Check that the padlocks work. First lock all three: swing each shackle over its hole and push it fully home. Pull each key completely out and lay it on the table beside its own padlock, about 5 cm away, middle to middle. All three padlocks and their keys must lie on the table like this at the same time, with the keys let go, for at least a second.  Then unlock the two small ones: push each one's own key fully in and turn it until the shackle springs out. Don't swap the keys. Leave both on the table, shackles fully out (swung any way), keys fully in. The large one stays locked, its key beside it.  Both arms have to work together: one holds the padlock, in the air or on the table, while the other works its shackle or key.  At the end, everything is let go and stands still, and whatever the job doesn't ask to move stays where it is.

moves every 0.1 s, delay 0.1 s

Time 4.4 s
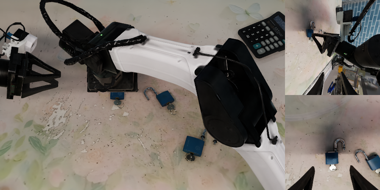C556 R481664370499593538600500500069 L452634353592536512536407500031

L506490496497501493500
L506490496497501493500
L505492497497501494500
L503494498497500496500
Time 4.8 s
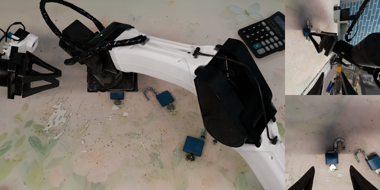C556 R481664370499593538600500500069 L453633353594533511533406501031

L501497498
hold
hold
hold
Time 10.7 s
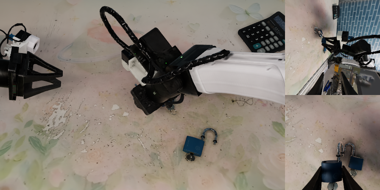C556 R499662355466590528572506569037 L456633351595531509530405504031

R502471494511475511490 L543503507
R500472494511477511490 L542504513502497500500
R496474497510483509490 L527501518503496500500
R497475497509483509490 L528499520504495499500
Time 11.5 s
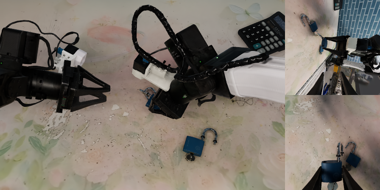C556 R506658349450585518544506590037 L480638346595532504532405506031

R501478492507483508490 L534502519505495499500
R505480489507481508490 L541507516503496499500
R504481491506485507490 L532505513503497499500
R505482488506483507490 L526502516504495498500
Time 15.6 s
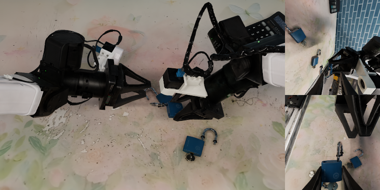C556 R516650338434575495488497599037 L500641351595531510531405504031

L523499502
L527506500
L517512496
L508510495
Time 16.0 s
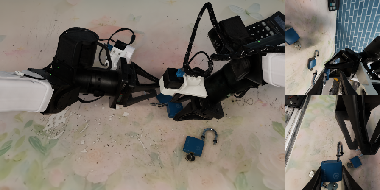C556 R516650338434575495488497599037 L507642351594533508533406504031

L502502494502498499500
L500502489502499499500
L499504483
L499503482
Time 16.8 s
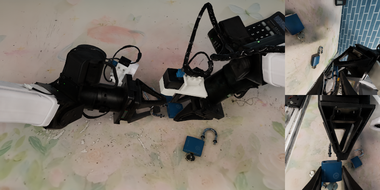C556 R516650338434575494488497599037 L508647345593535508535407506031

L497491489504500497500
L497492488504500497500
L497494488503500497500
L498493491503500498500
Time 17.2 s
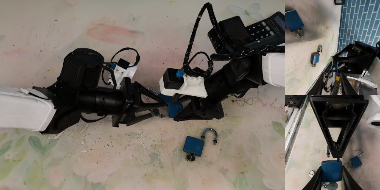C556 R516650338434575495488497599037 L508647342593535509534406506031

L498493494503499498500
L498492496503499498500
L498493496503499498500
L499494496503500498500
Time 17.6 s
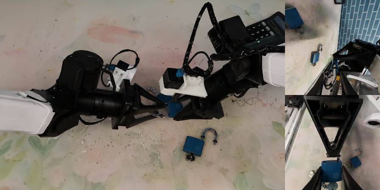C556 R516650339434575495488496599037 L508647341593535509534406506031

L499494496503500498500
L499494497503500498500
L500495499
L500497500
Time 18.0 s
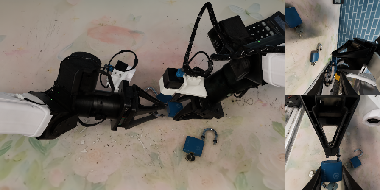C556 R516650339434575495488496599037 L507646340594533510533406504031

hold
hold
hold
hold
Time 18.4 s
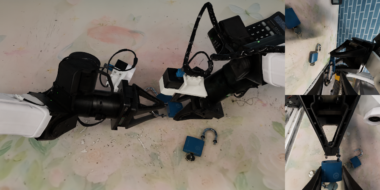C556 R516650339434575495488496599037 L507645340594533510532405503031

hold
L499502500506502501469
L499503500513505502469
R499499499 L501502501512504502488
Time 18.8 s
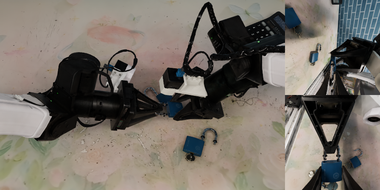C556 R516650339434575495488496599037 L507645340594533510533406501009

R497499499 L503501501509503501500
R488494498500501502490 L509501502506502500500
R480489497500501503490 L516501503504502500500
R471484496499501504490 L522502504504502500496
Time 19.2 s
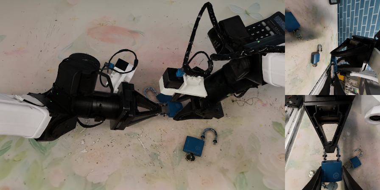C556 R516650338435576495489497599038 L507646340594533510534406495005

R464479497500501507490 L527500506504501500496
R464475498500499510490 L526496506501500499496
R462470499501497515490 L523491507499498497496
R459466500501496519490 L520487507497497496496
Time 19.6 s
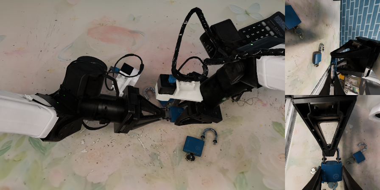C556 R517654338444583496493499600037 L509649339593535508536407498005

R460466500501496520490 L518487507496496496496
R461467500501496520490 L517487507494496496496
R461467500501496520490 L517486507492495495496
R461466501502495521490 L517486508490495495496
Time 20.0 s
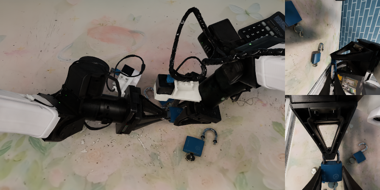C556 R517654337445583496494501600037 L510649339593536508536407503005

R460466502503495521490 L517485508488494495496
R467470504504494520490 L511484509493495495496
R473473506505494519490 L506484509496496495496
R477475507506494519490 L503484509499497496496
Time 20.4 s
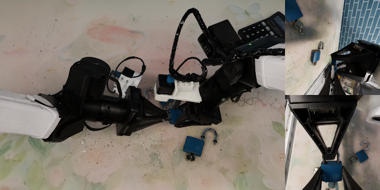C556 R517654336445583494495503600037 L510650338593536507536407507005

R478476508506494518490 L502484508499497496496
R482478508506494517490 L499485508501497496496
R485481508507494515490 L498487508501498497496
R487484508507494514490 L496489506502498497496
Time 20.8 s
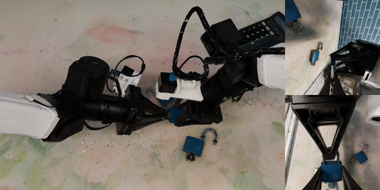C556 R517653337441581493494504600037 L510648339593535508535406506005

R490487508507495512490 L495490505502499498496
R493489507506495511490 L494491504503500498496
R496491506506496509490 L493492503503501498496
R497493505505496508490 L494494502502501498496
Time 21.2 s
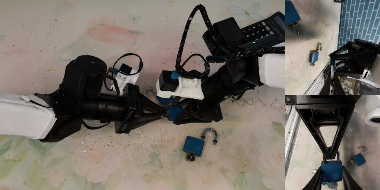C556 R516652337439579494492501600037 L509647339593534510534406505005

R498494504504497507490 L494495502
R499495504504497506490 L495497502
R499496504504498505490 L495497501
R499496503504498505490 L495497501
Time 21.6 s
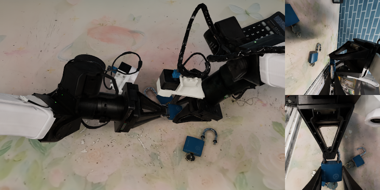C556 R516651338437577494491500600037 L509646339594534510534406503005

R499496503504498505490 L495498501
R499497502503498504490 L496498500
R501498501502498502490 L497499499
L498500498
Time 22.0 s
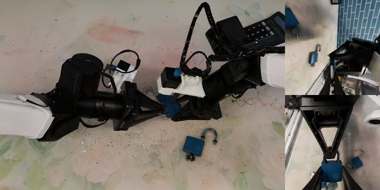C556 R515650338434575494490499600037 L508645340594533511533406501005

L499501498
R502501500 L499502498
R502501500 L498502498
R502501500 L499501498497501500535
R502501500 L499501498497501500535
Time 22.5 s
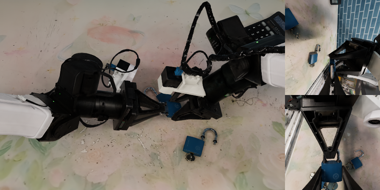C556 R515650339433574494490498599037 L508645340594532511532405501010

L499502498498500501524
R499501497 L501503497
R499501497 L501503498
R499501497 L501504498
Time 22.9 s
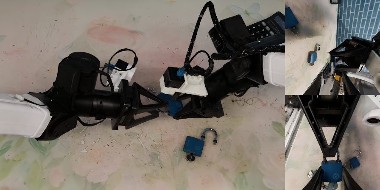C556 R516650339433574495488495599037 L507645340594531510531405502039

R500501498 L488499498
R500501498 L474494497
R504494500496503502490 L471489496505499499500
R507487501494504506490 L474488498509499497500
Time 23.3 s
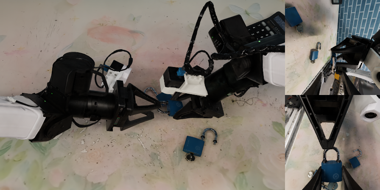C556 R516650339433574495489496599037 L502642340594531512531405503039

R505472504490505512490 L479485499515499495500
R501458507488507518490 L480478501519498493500
R494447509487507522490 L481466506525497490500
R490444507485506524490 L484457509528496489500
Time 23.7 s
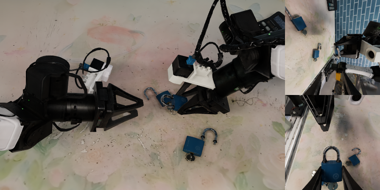C556 R518644341427568494495504600037 L495639339595527517528404495039

R488443505483506525490 L487454510529496489500
R487443505483506525490 L489454510529496489500
R486444505482506525490 L490453510529495489500
R486442508483507526490 L491453510530495489500
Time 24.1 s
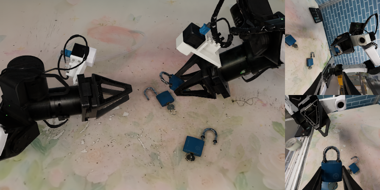C556 R515629344413549491502521598037 L490626341596509527517406471039

R485438510485507527490 L492452510530494489500
R486434511487507527490 L492450511530493489500
R486437509487507527490 L494449512530492488500
R485439510487506526490 L495449513530491488500
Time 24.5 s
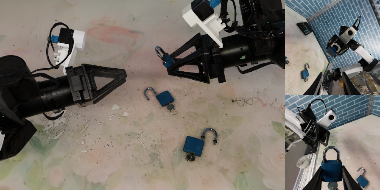C556 R512617347405529495506535594037 L488616341596494529509413452039

R484438511488506525490 L499448515530491488500
R482433511490506525490 L503446516531490487500
R481431510491506526490 L509451513529491488500
R481434510492508525490 L512459510526491489500
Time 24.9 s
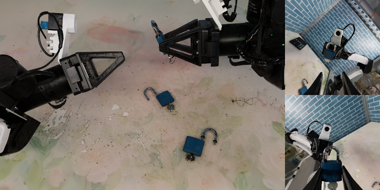C556 R507602350400505499502553585037 L489604345592476531503427432039

R487450510495507520490 L509470506519493491500
R488461511495509517490 L507475508514493493500
R488468512495510516490 L507478510510494495500
R490475511497509513490 L506481509508495496500
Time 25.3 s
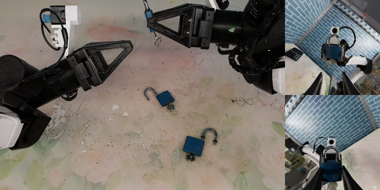C556 R502592351400492502497560580037 L492600344590468529502435424039

R496481511500508510490 L508484510506495496500
R501485512503508507490 L510487511504496497500
R502487511504507506490 L513488512503496497500
R502489509505506505490 L512488512503496498500
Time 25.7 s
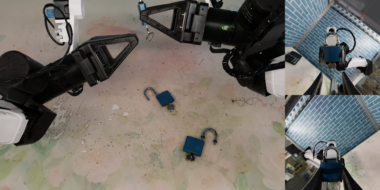C556 R500590352401487505495564577037 L495596345589465529501438422039

R502489509505506505490 L510491512502496498500
R502490507505505504490 L510493512501496499500
R502491505504504503490 L510494513501496499500
R501494503503502502490 L511494512501496499500
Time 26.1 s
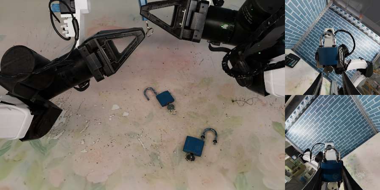C556 R500588354402484509497562578037 L498594346589464528500439421039

R501496501 L509495512501496499500
R501498500 L506497511501496499500
R500499500 L504497510501496499500
L503497509501496499500
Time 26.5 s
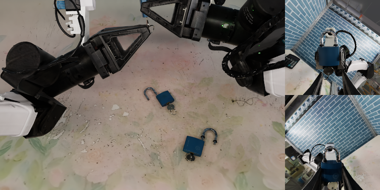C556 R500587354402482509497561579037 L499594347589464528500439421039

L503496508501496499500
L503497508501496499500
L502497507501497500500
L501499505
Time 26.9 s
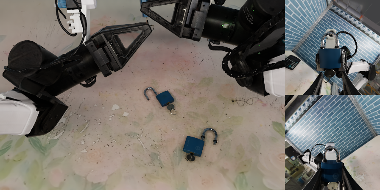C556 R500587354402482509497561579037 L500593348588464530502439421039

L500499502
hold
hold
hold
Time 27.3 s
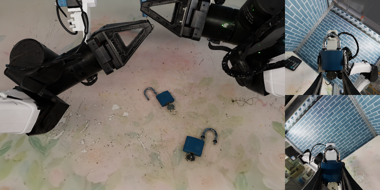C556 R500587354402482509497561580037 L500593349588464531503439421039

hold
hold
L500500500500500499474
L500500500500500499474
L500500500500500499486
